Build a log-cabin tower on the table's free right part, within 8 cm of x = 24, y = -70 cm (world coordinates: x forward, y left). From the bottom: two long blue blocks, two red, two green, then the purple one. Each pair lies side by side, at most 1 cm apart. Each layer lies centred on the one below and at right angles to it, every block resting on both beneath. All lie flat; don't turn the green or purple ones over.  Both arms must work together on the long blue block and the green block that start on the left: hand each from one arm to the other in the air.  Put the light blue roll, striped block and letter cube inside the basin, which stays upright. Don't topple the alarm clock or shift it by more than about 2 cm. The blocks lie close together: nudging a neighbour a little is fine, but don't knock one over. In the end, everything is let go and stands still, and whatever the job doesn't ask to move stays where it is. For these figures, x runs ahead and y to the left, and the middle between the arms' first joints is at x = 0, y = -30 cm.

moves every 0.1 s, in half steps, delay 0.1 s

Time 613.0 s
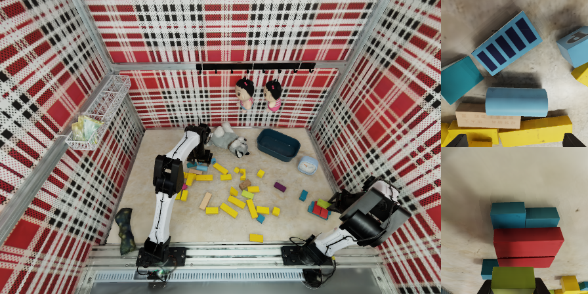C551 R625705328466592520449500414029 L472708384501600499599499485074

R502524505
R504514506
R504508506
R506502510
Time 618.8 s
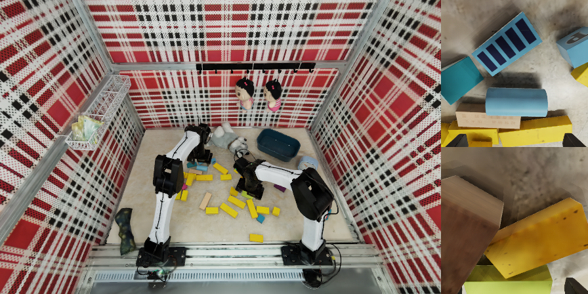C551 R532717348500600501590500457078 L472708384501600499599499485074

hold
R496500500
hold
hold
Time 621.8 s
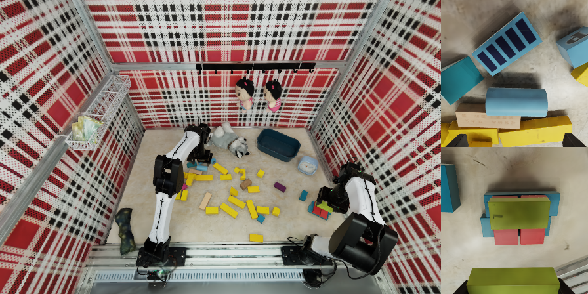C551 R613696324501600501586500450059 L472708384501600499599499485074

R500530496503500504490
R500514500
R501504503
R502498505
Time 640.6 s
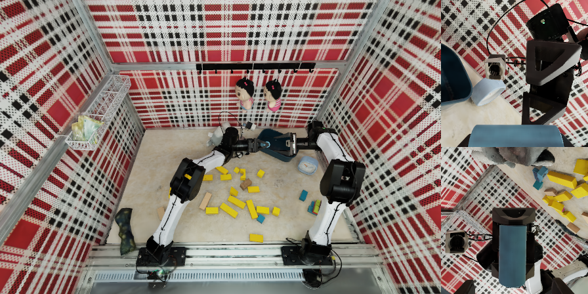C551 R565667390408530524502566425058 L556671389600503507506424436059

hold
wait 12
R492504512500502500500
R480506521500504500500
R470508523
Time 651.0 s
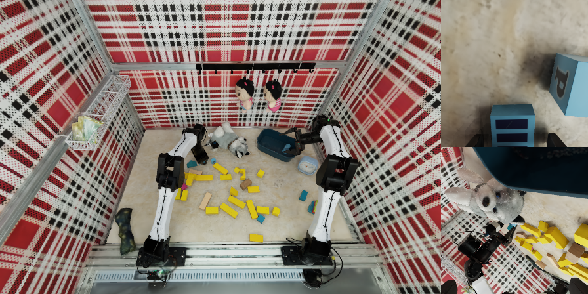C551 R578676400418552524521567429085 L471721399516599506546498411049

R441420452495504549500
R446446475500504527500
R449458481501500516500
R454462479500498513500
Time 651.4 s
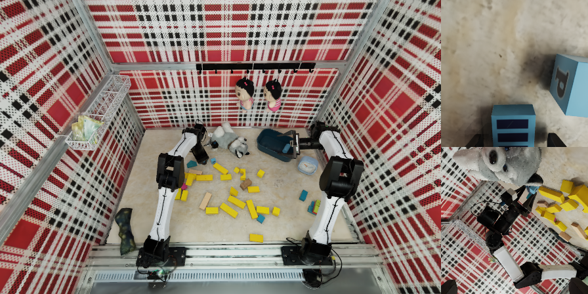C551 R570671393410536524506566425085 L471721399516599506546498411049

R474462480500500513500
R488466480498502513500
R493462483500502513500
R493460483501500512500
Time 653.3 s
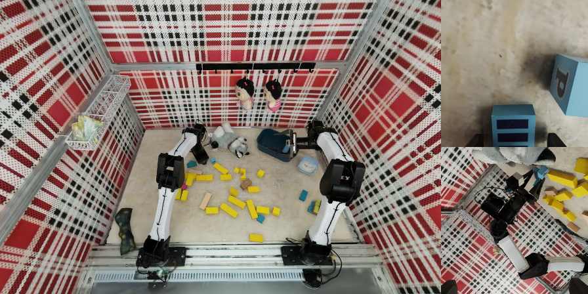C551 R565666390407530523503566425085 L471721399516599506546498411049

R501504503
R501504503
R501504503
R501504503
R501504503
R501504503
R501504503 L500500500501500498468
R501504503 L500500500500500500468
R501504503 L500500500500500500483
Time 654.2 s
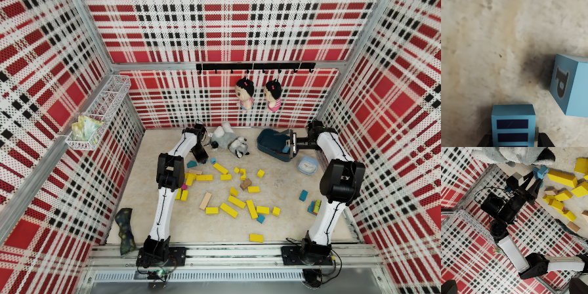C551 R565666390407530523503566425085 L471721399516599506546498411031

L501500498500500500490
L497500492497500501490
L496502482493500501490
L501462480492498498490
L509422478493498492490
L532366494499488466490
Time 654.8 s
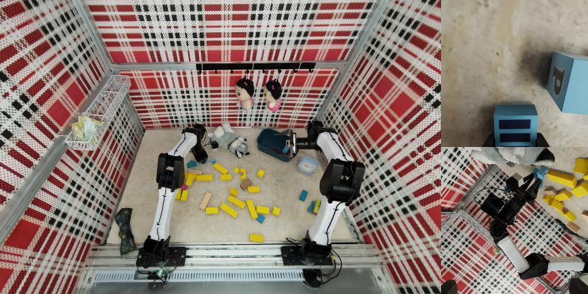C551 R565666390407530523502566425085 L471719399516599504546496411028

L555330510507478441490
L597316517511472416490
L622308524515466400490
L646332500504468390490
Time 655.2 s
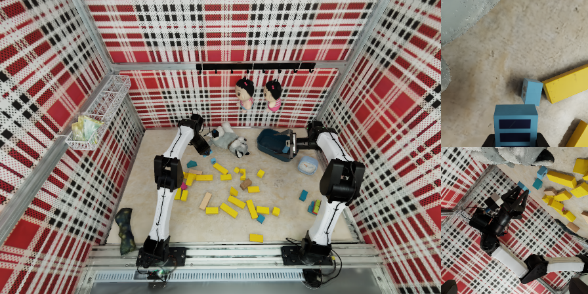C551 R565667390407530523503566425085 L481700401540591510551487415028

L662358481495472385490
L666384472489478385490
L674392476489484385490
L673382486495484385490
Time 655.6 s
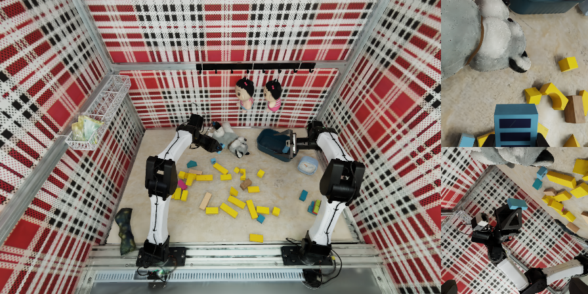C551 R565667390408530523503566425085 L502687395575564515552455427028

L665364496500482384490
L665344496502482380490
L674328487500484375490
L679346478503490387490
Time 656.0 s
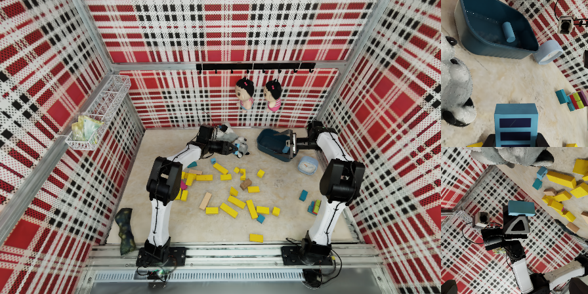C551 R565667390408530523503566425085 L522683393592533519538432437028

L681380470502496403490
L655436473500498428490
L619478482497500456490
L559472503503496472490
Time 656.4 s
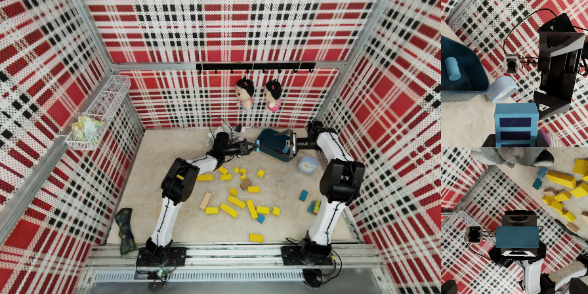C551 R565667390408530523503566425085 L549675387599503517513422438028

L521448524512492477490
L498446530514488480490
L495464522512490486490
L495480518507492490490
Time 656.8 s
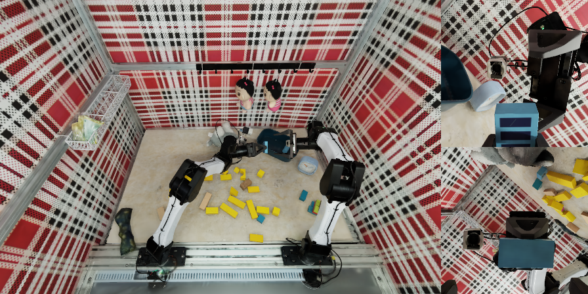C551 R565667390408530523503566425085 L556673387599496516507422438028

L495484515506492492490
L495484515506494492490
L495484515506494492490
L495484513506494492490
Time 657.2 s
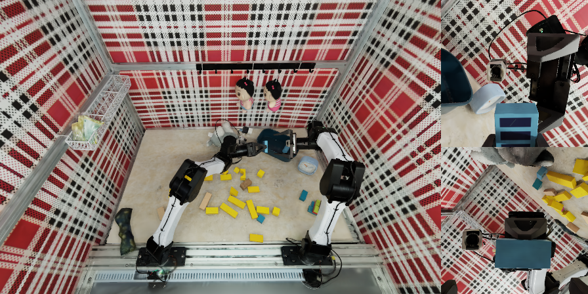C551 R565667390408530523503566425085 L556672387598494517507422437028

L497486510505496494490
L497488505504498496490
L499492502
hold
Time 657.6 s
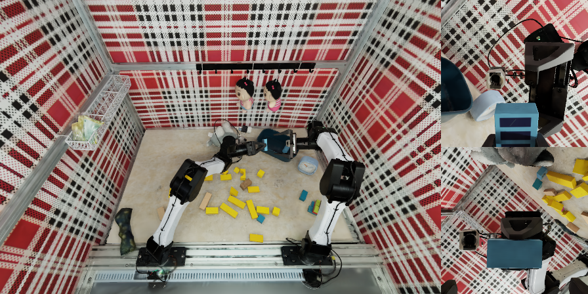C551 R565667390408530523503566425085 L555670389598491519506424436028

hold
hold
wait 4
R488500510500502500500
R478500520503504499500
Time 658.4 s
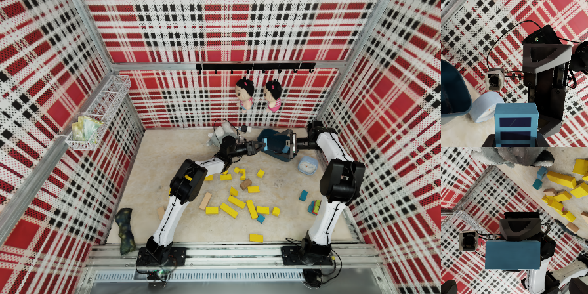C551 R565667391408530523503566425085 L555670389598490519505424435028

R468504520
R456506511
R453500505
R454488502
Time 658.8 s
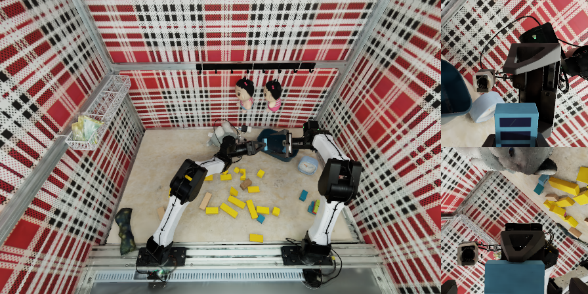C551 R561671394408531524502565424085 L555670389598490519505424435028

R461482494503500499500
R465482489
R477482488
R487484487
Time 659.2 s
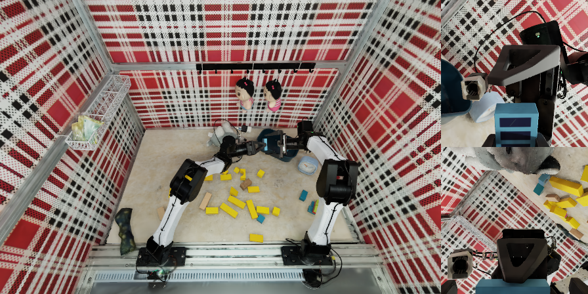C551 R556672394408531523503565424085 L555670389598491519505424435028

R492480489
R494476490
R493476487
R493478487
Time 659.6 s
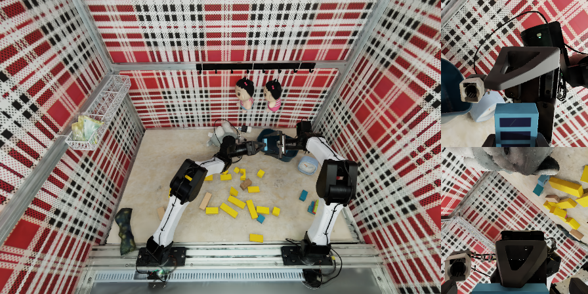C551 R555672394408531523502565424085 L555670389598491519506424436028

R494480490
R494488495
hold
R500506500
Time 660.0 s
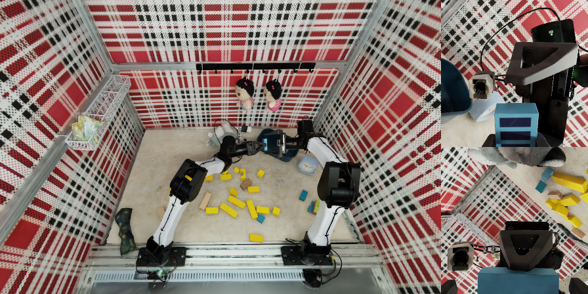C551 R554669393408531524502566425085 L555670389598491519506424436028

R500504500
hold
hold
R501504498497498501461
R501504498498498499461
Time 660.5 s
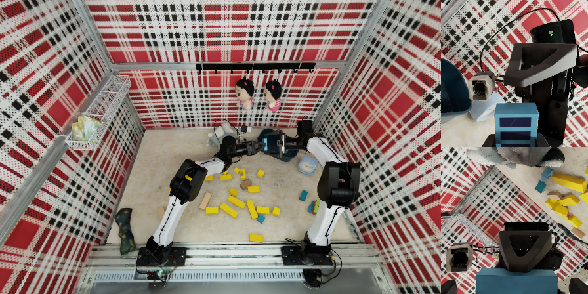C551 R554669393408531524502566425077 L555670389598491519506424436028

R501504498498498499478
R500502500500498500491
R500502500500498500491
R500502500500498500491
hold
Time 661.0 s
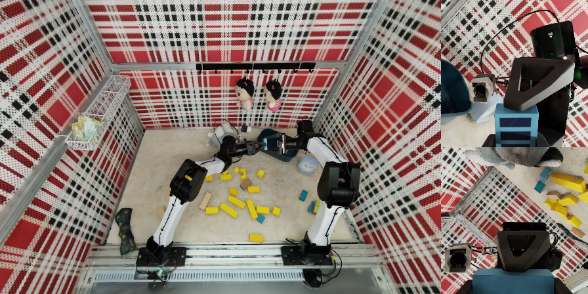C551 R554669392408531524503565424056 L555670389598491520506424435028

hold
L500502500499500502528
R500504500 L500502500499500502528
R499506493498498504490 L499498497500500500519
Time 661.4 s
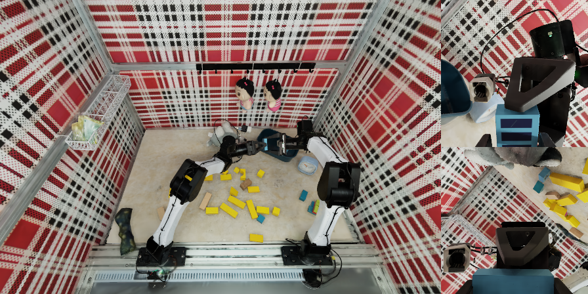C551 R554669392408532523504565424056 L555670389598491519506424436045

R498508486496496503490 L498492495504502497500
R534522486495496493490 L472500488504502500500
R570536486493496483490 L445510481505504503500
R607556518503498441490 L395532469498498521500
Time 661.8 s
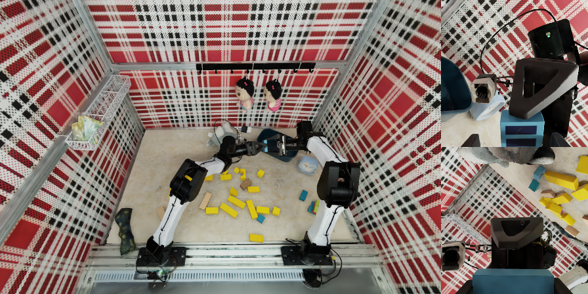C551 R555670391408534521507565424056 L554673388598493519506423437055

R635574543512502401490 L359524460496494534500
R625572559518498375490 L336494448501488543536
R614568562519498364490 L334480443504486549536
R605566562517496361490 L333496436500482558519
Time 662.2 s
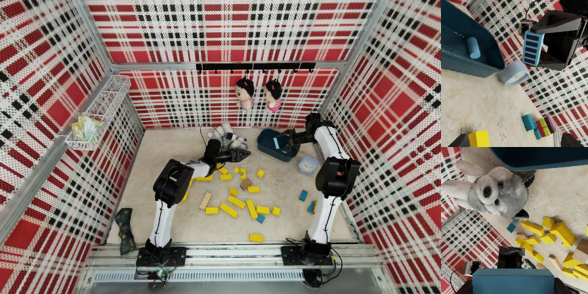C551 R572675401429565528533565431056 L531682384596513525525421444080

R604566561514496357490 L331522430493478566500
R605564571515500355490 L324546427485470573500
R611558581518502354490 L317558423480464580500
R593574578517506377490 L317554423482460580500
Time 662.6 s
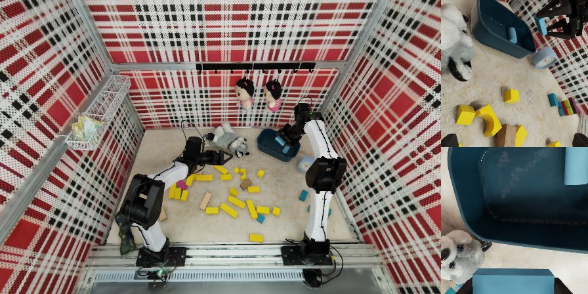C551 R579682410480592533572537441056 L505679377585538537553432449090

R575584578520506398490 L314550424484458580500
R549596554515508438490 L315542427491456576500
R528602534510508471490 L317536432497454572500
R521590520509508487490 L322530435504456567500
